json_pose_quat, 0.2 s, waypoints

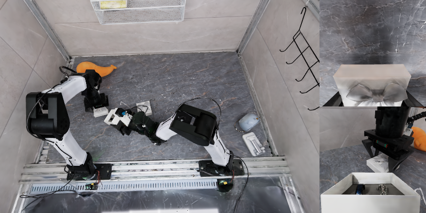R 230 183 82, 41 88 -22, 91 -42 0, 69. L 314 290 40, -5 1 -100, 26 -97 -2, 73. Camera -122 -36 829, 49 1 -87, -3 -100 -2
{"right": {"position": [0.230, 0.183, 0.082], "rotation": [0.335, -0.658, -0.421, -0.526], "gripper": 0.069}, "left": {"position": [0.314, 0.290, 0.040], "rotation": [0.006, -0.991, -0.132, 0.023], "gripper": 0.073}}

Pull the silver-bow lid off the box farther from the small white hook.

{"right": {"gripper": 0.065}, "left": {"position": [0.322, 0.289, 0.022], "rotation": [0.003, -0.991, -0.132, 0.005], "gripper": 0.070}}
